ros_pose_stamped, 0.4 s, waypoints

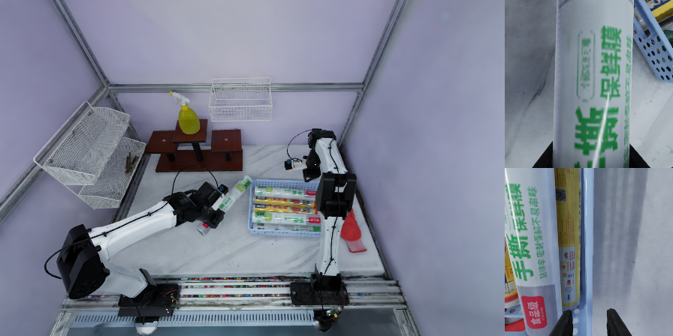R 446 -315 114, 0 8 -100, 100 -7 0, 27. L 252 73 134, 35 -21 -91, -57 -82 -3, 47. Camera -119 -71 884, 63 0 -78, -1 -100 -1
right_pose: {position: {x: 0.4457, y: -0.3154, z: 0.1143}, orientation: {x: -0.730, y: -0.682, z: -0.028, w: 0.029}}
right_gripper: {position: 0.0270}
left_pose: {position: {x: 0.2523, y: 0.0731, z: 0.1341}, orientation: {x: 0.933, y: -0.292, z: 0.202, w: 0.049}}
left_gripper: {position: 0.0468}

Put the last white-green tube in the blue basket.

right_pose: {position: {x: 0.4436, y: -0.3179, z: 0.1176}, orientation: {x: -0.728, y: -0.685, z: -0.023, w: 0.029}}
right_gripper: {position: 0.0258}
left_pose: {position: {x: 0.2912, y: -0.0388, z: 0.1457}, orientation: {x: 0.819, y: -0.531, z: 0.181, w: 0.123}}
left_gripper: {position: 0.0035}
